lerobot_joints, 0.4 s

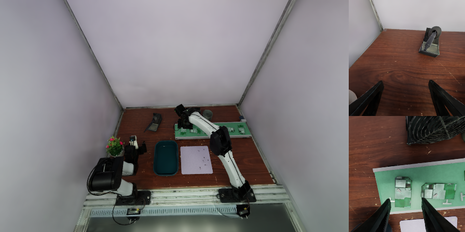R joints 34 138 128 -63 11 39, 456 -31 82, 29 -1 -96, -11 -99 -2, 56. L joints 3 87 9 56 -3 -2, 336 327 64, 91 9 -41, 10 -100 0, 86. Camera -106 35 898, 64 1 -77, -2 -100 -3
{"right_j1.pos": 34.2, "right_j2.pos": 138.3, "right_j3.pos": 128.1, "right_j4.pos": -62.7, "right_j5.pos": 11.1, "right_j6.pos": 38.7, "right_grip.pos": 65, "left_j1.pos": 3.1, "left_j2.pos": 87.0, "left_j3.pos": 9.0, "left_j4.pos": 55.5, "left_j5.pos": -3.0, "left_j6.pos": -1.6, "left_grip.pos": 100}

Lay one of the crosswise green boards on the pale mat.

{"right_j1.pos": 35.1, "right_j2.pos": 145.9, "right_j3.pos": 140.3, "right_j4.pos": -72.0, "right_j5.pos": 10.1, "right_j6.pos": 40.6, "right_grip.pos": 65, "left_j1.pos": 3.1, "left_j2.pos": 87.0, "left_j3.pos": 9.0, "left_j4.pos": 55.5, "left_j5.pos": -3.0, "left_j6.pos": -1.6, "left_grip.pos": 100}
